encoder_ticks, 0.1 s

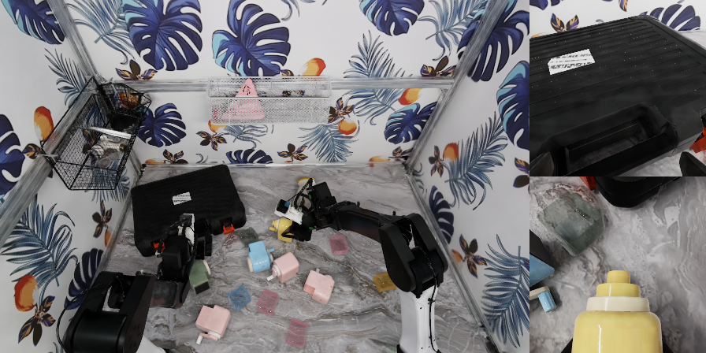R joints 24 119 79 -17 -32 -41, 416 -29 49, 20 66 -72, 96 -28 1, 47. L joints -8 91 20 50 -6 2, 387 276 85, 93 0 -36, -2 -100 -7, 92. Camera -96 56 872, 67 -1 -74, -2 -100 0
2318,3406,2947,1855,1686,1579,47,1959,3080,2278,2614,1974,2067,92

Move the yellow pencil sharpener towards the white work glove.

2324,3415,2949,1848,1671,1577,44,1959,3080,2278,2614,1974,2067,92
